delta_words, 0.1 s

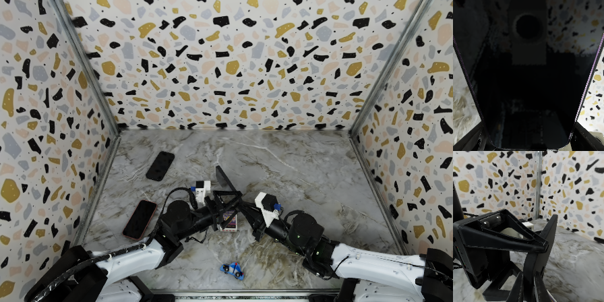R 58 654 353, -80 2 60, 60 0 80, 10. L 38 667 372, 88 1 47, 1 -100 1, 80. Camera 889, 1 76 65, 100 -1 0

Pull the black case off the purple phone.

R right 0 close 10 L close 3
